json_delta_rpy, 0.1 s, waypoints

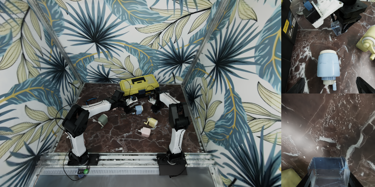R 375 -231 51, 3 3 -100, 63 -78 0, 54. L 372 -32 118, 18 -77 -62, -97 -23 0, 85. Camera -99 -65 896, 62 -2 -79, -1 -100 2

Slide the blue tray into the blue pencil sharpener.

{"right": {"position": {"x": 26.1, "y": -13.3, "z": 2.6}, "rotation": {"roll": 0.1, "pitch": 0.1, "yaw": -24.6}, "grip": 0.50}, "left": {"position": {"x": -0.4, "y": -0.5, "z": -0.7}, "rotation": {"roll": 0.0, "pitch": 0.2, "yaw": -0.6}, "grip": 0.91}}
